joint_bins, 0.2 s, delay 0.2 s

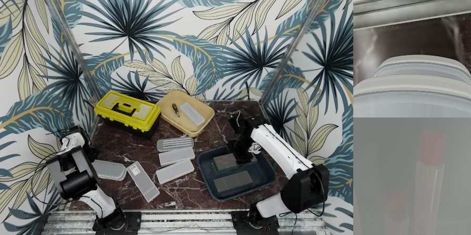R joints 17 87 77 -86 -4 94, 219 -224 155, -13 4 -99, -97 -23 12, 67. L joints 32 99 66 -58 -8 -50, 237 480 53, -10 11 -99, 98 -15 -12, 73. Camera -112 54 883, 63 -1 -78, -1 -100 1

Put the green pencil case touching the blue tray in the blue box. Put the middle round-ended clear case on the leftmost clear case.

127 115 100 147 126 121 110 128 130 125 132 128 128 125
